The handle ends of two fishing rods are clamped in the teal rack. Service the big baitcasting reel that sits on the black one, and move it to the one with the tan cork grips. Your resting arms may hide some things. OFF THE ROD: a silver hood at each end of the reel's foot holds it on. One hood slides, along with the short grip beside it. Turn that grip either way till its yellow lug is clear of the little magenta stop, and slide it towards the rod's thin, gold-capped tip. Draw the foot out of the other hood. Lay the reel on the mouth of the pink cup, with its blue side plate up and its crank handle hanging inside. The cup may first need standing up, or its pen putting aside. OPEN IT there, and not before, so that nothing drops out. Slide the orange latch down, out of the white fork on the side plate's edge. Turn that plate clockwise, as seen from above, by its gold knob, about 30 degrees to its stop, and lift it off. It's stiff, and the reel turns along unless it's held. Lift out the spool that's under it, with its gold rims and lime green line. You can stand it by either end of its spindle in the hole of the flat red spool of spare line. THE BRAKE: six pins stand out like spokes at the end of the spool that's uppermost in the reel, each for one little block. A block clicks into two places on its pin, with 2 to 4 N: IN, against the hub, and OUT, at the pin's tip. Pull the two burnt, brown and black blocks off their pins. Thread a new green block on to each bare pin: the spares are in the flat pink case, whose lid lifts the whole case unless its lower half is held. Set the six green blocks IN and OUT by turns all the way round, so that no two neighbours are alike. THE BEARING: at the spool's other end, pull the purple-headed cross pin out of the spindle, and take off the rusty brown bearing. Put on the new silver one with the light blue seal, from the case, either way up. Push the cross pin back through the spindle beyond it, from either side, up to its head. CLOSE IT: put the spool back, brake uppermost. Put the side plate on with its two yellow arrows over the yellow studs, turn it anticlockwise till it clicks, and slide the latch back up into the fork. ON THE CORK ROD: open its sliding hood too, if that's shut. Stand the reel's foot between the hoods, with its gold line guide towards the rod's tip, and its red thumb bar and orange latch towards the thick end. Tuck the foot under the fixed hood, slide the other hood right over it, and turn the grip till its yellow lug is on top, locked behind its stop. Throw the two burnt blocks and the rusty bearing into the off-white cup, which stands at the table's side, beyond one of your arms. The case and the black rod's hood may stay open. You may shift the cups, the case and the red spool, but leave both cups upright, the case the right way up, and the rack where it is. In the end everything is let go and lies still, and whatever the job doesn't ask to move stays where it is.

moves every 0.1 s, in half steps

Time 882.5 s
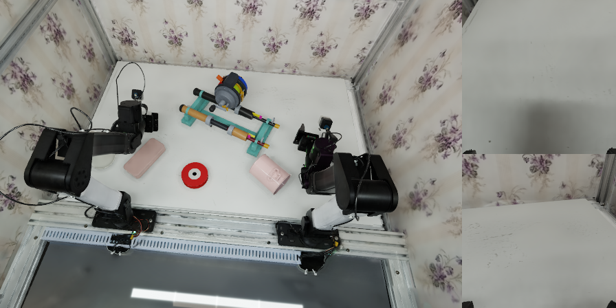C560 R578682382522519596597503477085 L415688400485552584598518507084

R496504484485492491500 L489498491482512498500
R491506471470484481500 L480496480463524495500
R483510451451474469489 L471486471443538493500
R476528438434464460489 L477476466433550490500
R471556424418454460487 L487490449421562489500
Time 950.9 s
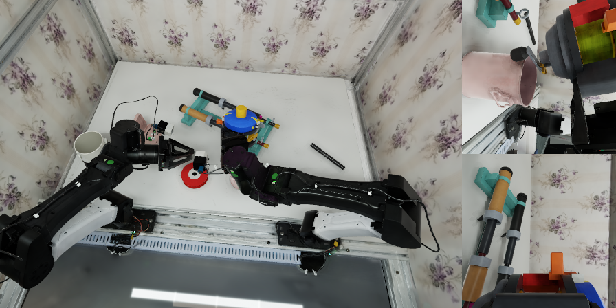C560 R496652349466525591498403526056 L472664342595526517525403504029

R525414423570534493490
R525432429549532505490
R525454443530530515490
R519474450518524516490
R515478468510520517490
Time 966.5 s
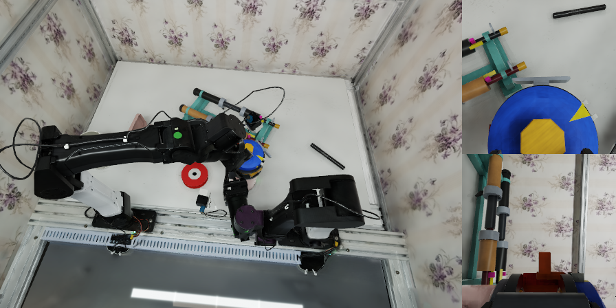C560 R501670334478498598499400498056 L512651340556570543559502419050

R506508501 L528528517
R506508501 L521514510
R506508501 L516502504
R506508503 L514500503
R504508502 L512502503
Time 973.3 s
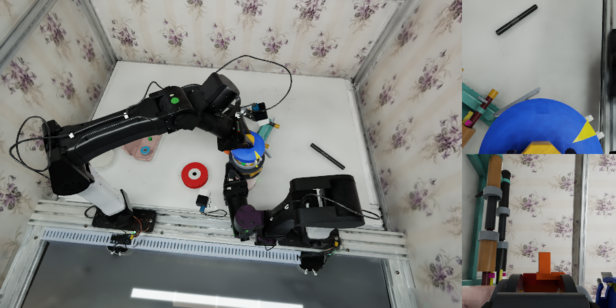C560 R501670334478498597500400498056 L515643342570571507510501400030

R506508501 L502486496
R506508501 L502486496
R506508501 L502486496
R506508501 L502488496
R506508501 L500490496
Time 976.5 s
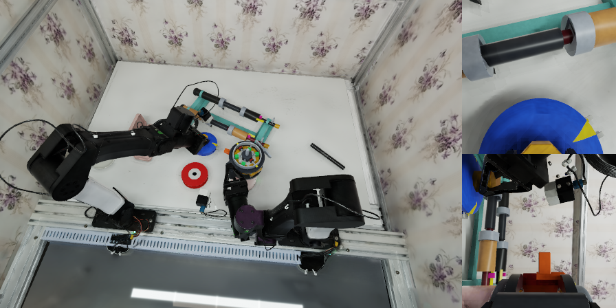C560 R501670334478498597500400498056 L477692375548572550574497433030

R506508501 L490558519506484499490
R506508501 L491548513504490502490
R506508501 L493534507502494502490
R506508501 L490528503500494504490
R506508501 L488528499499494506490
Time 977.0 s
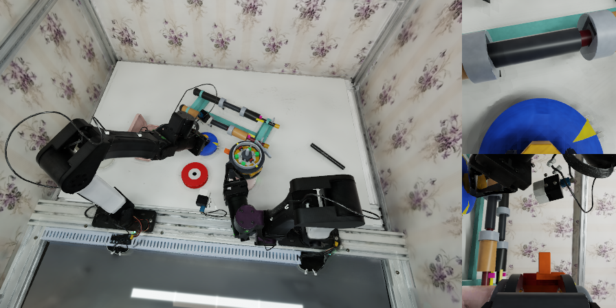C560 R501670334478498597500400498056 L478695378548569554576497436030

R506508501 L485530495497494506490
R506510501 L483534494495496509490
R506508501 L483534492495496509490
R506508501 L485530493495496509490
R506508501 L492518497497498506490
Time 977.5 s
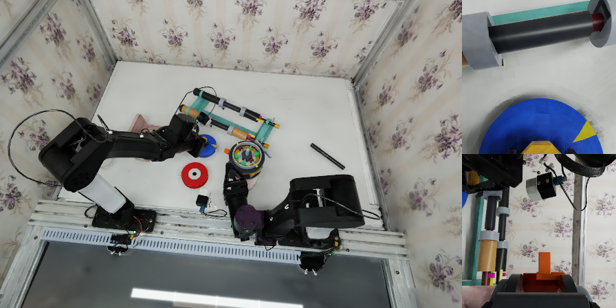C560 R501670334478498597500400498056 L476699377545571554578498437030

R506508501 L496506498
R506508501
R506508501
R506508501
R506508501 L500502498500500500514
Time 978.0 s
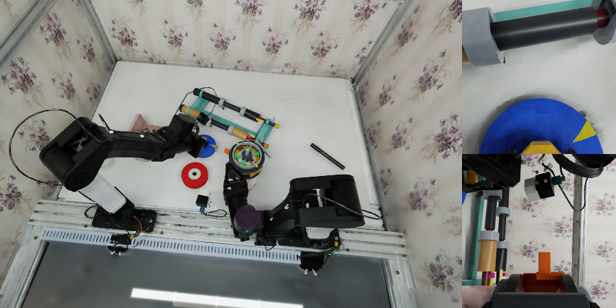C560 R501670334478498597500400498056 L476699377544571554578499437031

R506508501 L500502498500500500506
R506508501
R506510501
R506508501
R506508501
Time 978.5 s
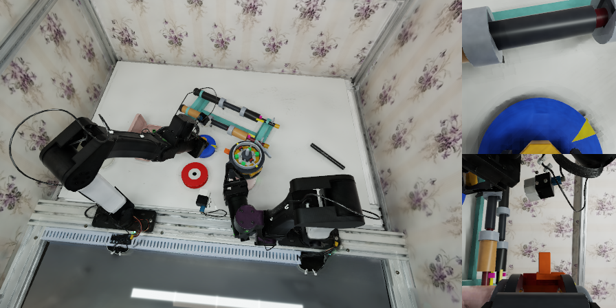C560 R501670334478498597500400498056 L476699377544572554578499437036

R506508501
R506508501 L500498502500500500515
R506508501 L500498502500500500515
R506508501 L502498502500500500508
R506508501
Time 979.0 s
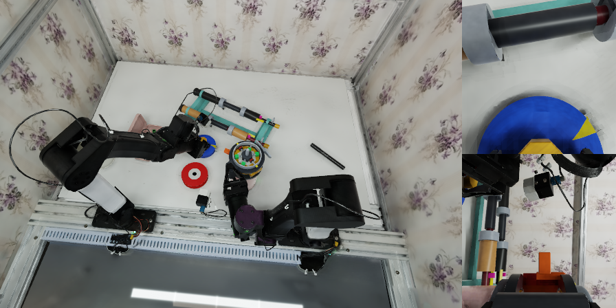C560 R501670334478498597500400498056 L476700377544572554578499437050

R506508501
R506510501
R506510501
R506508501
R506508501 L495472494
R506508501 L491446487
R506508501 L495410472502502498500
R506508501 L505382463502506498500
R506508501 L521380444500510500500
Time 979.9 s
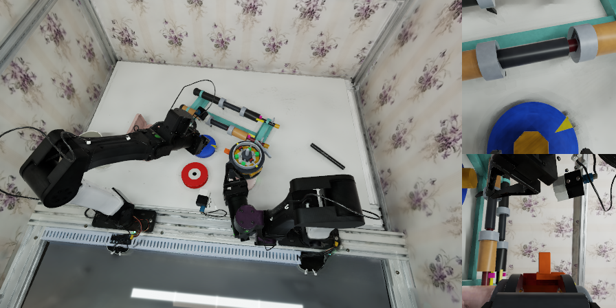C560 R501670334478498597500400498056 L477684374548568555576499435050

R506508501 L527390429496512504500
R506508501 L530406415493514509493
R506510501 L528414411491512511493
R506508501 L530416411493512511492
R506508501 L529416409493512511500
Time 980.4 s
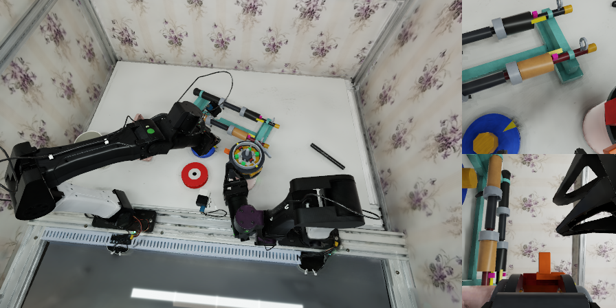C560 R501670334478498597500400498056 L489662358555567549567499425041

R506508501 L531420407495512509494
R506508501 L533422406497512508500
R506510501 L535436408497512508494
R506510501 L538452412499510510495
R506508501 L533486441499506512500
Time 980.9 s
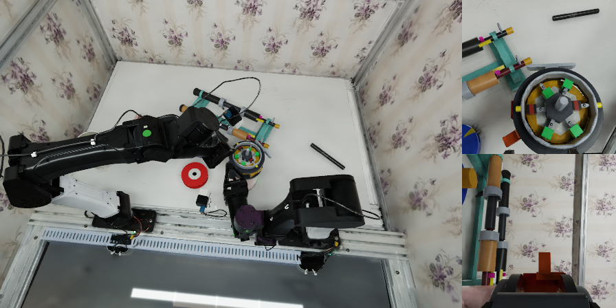C560 R501670334478498597500400498056 L502645337562567540555499416032

R506508501 L529508465499502510500
R506508501 L522526500499498508500
R506510501 L520530520501494506500
R506510501 L514514521
R506508501 L509502515
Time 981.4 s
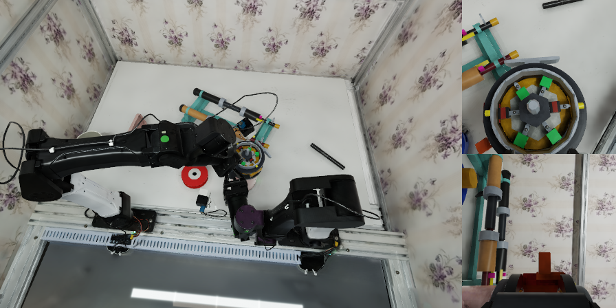C560 R501670334478498597500400498056 L507650335559571538553502416032

R506508501 L503494514
R506508501 L501492512
R506508501 L499492512
R506508501 L499494512
R506508501 L499494510
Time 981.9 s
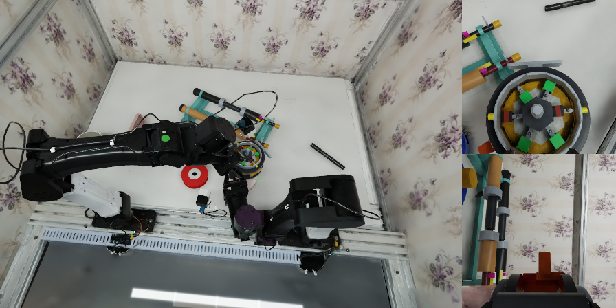C560 R501670334478498597500400498056 L507650336559571540555502416032

R506508501 L501494506
R506508501
R506508501
R506508501
R506510501 L505500506500524500500
R506510501 L509504509502546500500
R506508501 L515508513502572502500
